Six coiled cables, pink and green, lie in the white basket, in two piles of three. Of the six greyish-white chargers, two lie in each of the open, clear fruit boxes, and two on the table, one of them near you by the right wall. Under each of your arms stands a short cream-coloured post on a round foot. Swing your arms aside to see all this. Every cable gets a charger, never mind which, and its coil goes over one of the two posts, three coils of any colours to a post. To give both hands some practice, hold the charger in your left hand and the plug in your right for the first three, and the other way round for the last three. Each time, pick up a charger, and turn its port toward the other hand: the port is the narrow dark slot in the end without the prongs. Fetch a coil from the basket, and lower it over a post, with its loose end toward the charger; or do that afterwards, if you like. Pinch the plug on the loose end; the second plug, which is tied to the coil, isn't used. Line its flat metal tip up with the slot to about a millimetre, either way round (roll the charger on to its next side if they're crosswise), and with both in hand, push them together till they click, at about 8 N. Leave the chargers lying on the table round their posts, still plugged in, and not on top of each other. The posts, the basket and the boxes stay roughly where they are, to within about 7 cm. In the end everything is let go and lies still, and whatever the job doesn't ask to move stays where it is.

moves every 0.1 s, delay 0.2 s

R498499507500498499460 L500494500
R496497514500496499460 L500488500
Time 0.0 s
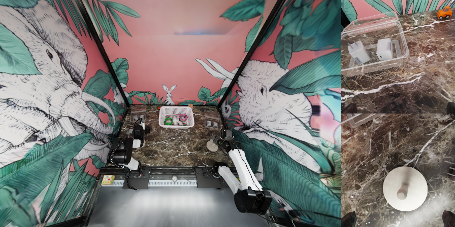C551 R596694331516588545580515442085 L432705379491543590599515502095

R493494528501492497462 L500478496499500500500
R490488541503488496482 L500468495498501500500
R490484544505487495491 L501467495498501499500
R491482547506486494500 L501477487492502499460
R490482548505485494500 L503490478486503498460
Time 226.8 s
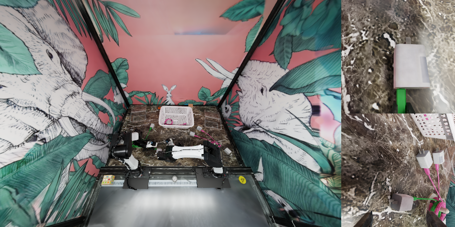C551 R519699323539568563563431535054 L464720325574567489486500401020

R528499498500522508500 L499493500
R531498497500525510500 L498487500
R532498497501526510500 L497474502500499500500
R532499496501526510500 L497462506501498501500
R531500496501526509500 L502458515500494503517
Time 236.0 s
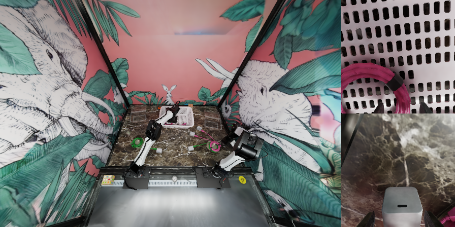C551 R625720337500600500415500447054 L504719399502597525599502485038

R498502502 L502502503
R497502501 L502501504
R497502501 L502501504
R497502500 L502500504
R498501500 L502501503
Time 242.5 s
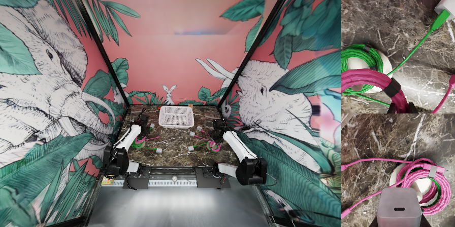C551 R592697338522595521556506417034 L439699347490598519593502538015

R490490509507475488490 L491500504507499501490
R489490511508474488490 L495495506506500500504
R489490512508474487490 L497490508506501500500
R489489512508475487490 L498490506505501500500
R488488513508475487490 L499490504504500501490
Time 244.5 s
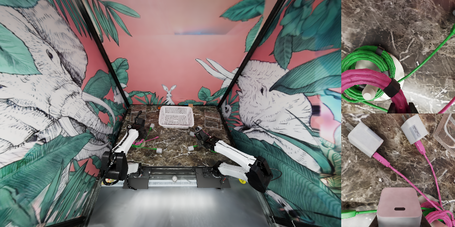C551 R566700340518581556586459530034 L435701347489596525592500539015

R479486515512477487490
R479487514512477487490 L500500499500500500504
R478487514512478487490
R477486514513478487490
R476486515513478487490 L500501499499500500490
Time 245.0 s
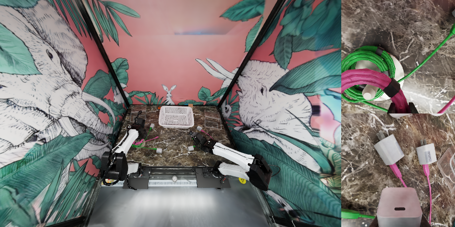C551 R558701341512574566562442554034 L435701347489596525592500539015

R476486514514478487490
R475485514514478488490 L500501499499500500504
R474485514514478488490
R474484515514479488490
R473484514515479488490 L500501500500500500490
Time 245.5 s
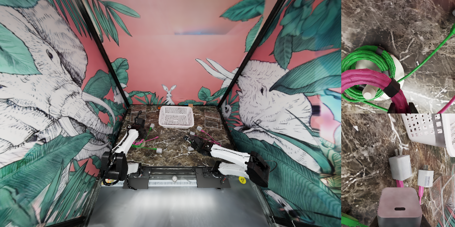C551 R551702342505569572534431564034 L435701346489596525592500539015

R472483513515479488490
R472483513516479488490 L500501500500500500504
R479481513514486493490
R480481512513488494490
R481481512513489495490 L500501500500500500490
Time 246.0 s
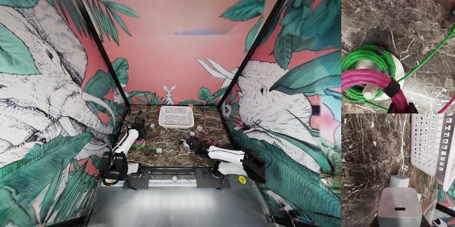C551 R544703343497563578501422563034 L435701346489596525592500539015

R480482511512489496490
R485483510511492498490 L500501500500500500504
R485482510511493499490
R485483509511493499490
R484483509511492498490 L500501500500500500490
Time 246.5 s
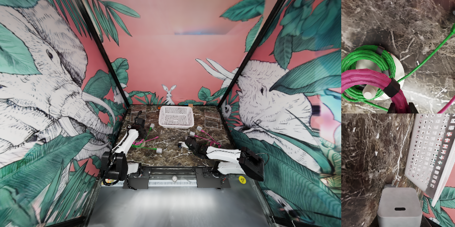C551 R539703344491558581484419557034 L435701346489596525592500539015

R484483509511492498490
R486482509510494500490 L500501500500500500504
R489482508508497502490
R492482508507499504490
R493483507506500505490 L500501500500500500490
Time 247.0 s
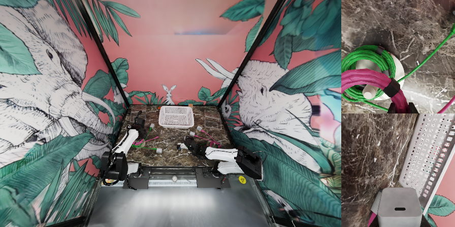C551 R536703345488556582473419552034 L435701346489596525592500539014

R493483507506500506490
R493483507506501506490 L500501500500500500504
R494485506506501505490
R496487505504501504490
R497490504503501503490 L500501499499500500490
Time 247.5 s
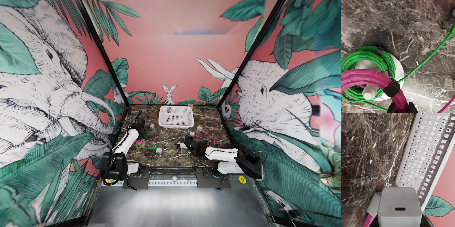C551 R535701346487553584474417549034 L435701347489596525592500539014

R498493502502500502490
R498494502 L500501499499500500504
R499496501
R499498501
L500500499499500500490
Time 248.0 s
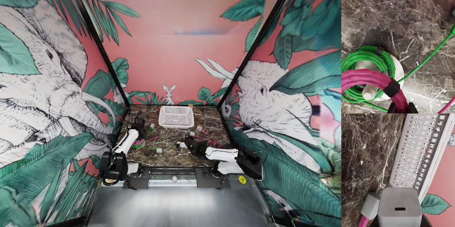C551 R535699346486551585476415547034 L435701347489596525592500539014

hold
L500500499499500500504
R497500501501498499490
R494500501502496497490
R495500501502497497490 L500499500500500500490
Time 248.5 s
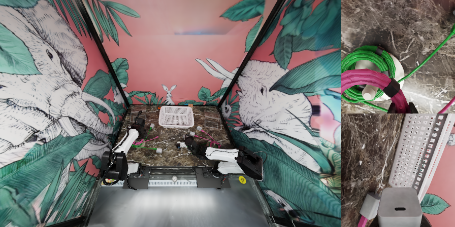C551 R535699347486550585476415546034 L435701346489596525592500539014

R496502500501497498490
R498504499 L500499501501500500504
R498505499
R499506498
R499507498 L500499501501500500490
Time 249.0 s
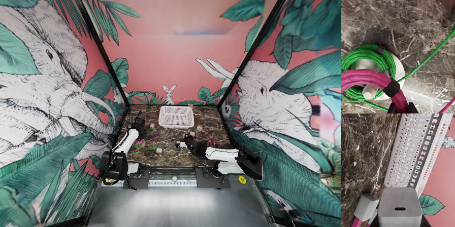C551 R534697347484548586474414543034 L435701346489596524592500539014

R499506498
R500506498 L500499501501500500504
R500504498
R500503498
R500503498
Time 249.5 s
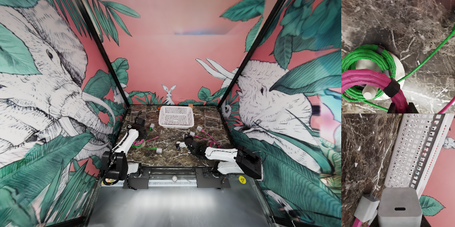C551 R533698347484548586473414543034 L435701346489596524592500539014

R501503498
R501503499
R501503499 L500499501500500500490
R501502499
L500499501500500500504
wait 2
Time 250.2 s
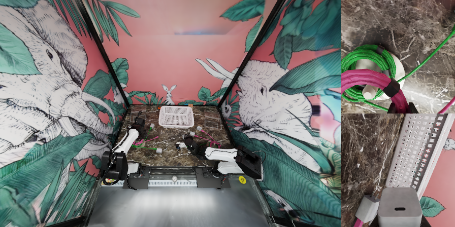C551 R533699347484549586473414544034 L435701346489596524592500539014

hold
L500502501
L500504501
L500512501
L499520500
L499520498
L499522498
L499520500
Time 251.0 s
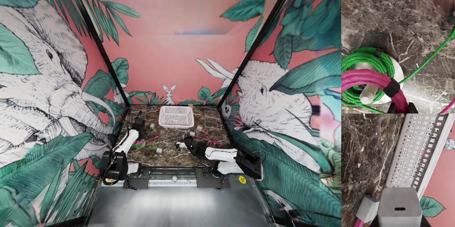C551 R533699347484549586473414544034 L435704347489596525592500539014

L499521499
L499520498
L499518498
L499514498
L499514497
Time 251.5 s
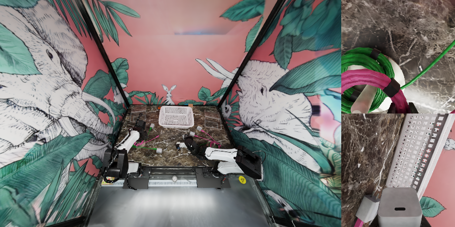C551 R533699347484549586473414544034 L435709347489596526592500539014

L499515497498500500490
L499517496498500500504
L499515495
L499512496
L499509497
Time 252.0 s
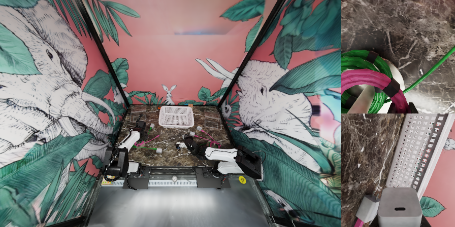C551 R533699347484549586473414544034 L436712347489596526592499539014

L499508496
L499509495
L499509495
L499508495497500500490
L499505496
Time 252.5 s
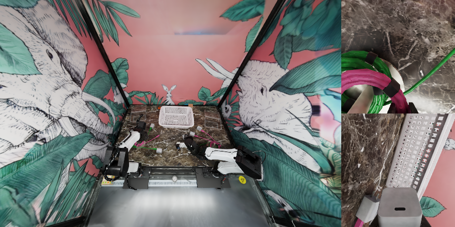C551 R533699347484549586473414544034 L435713347489596526592500539014

L499501498500500500504
L500500499
hold
hold
hold
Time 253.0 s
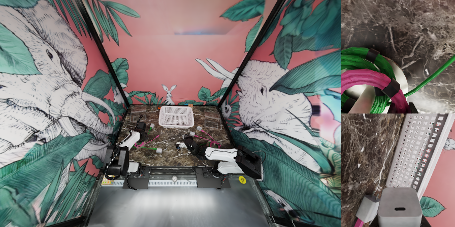C551 R533699347484549586473414544034 L435714346489596524592501539014

L500499500500500499514
L500498500500500499513
L501498500500500499508
L501498500
L501493500
L501487500
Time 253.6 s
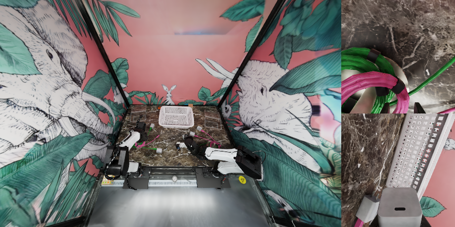C551 R533699347484549586473414544034 L435714346489596524592501539026

L504479501501502499500
L506472503502504499500
L512477505504510499512
L516485506505516499512
L522496506506521498507
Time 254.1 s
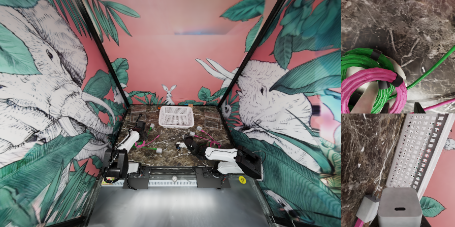C551 R533699347484549586473414544034 L435708347490595528593499537031

L524503508507524498500
L526507509509525498500
L527506512510526498500
L528504515512527497500
L529502517513527497500
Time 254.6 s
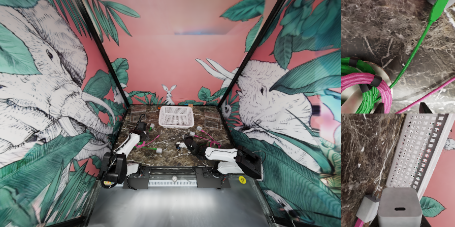C551 R533699347484549586473414544034 L442709348499594535599496512037

L530502517514528497500
L531501517514528496500
L531501518514528496500
L531501518514528496500
L532502517514528496500
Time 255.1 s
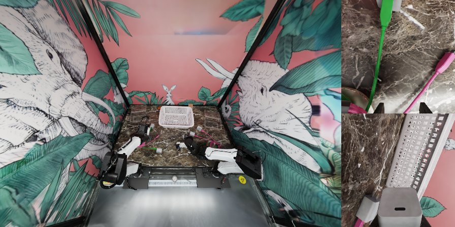C551 R533699347484549586473414544034 L450712351514588545598494481037

L532504515513529496500
L533504514513529496500
L533503514513529496500
L532505513513527496500
L529506512512525496500
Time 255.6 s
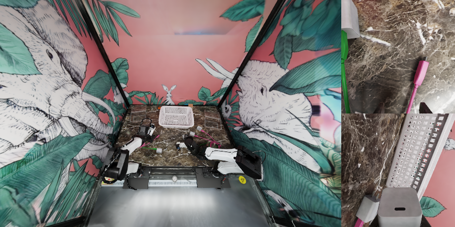C551 R533699347484549586473414544034 L460715355533581548585496448037

L523504509510519496500
L518505507508514497500
L515505506506510497500
L513508504504508497500
L512509503503506497500
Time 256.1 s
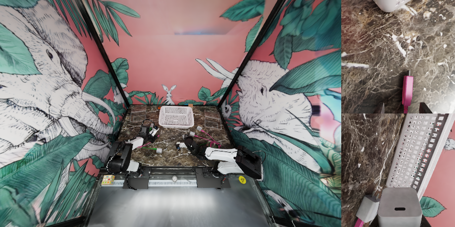C551 R533699347484549586473414544034 L464718357541577548576500435037

L511507502503506497500
L510506502502505497500
L509506502502504497500
L509506501501504497500
L508505500501503497500
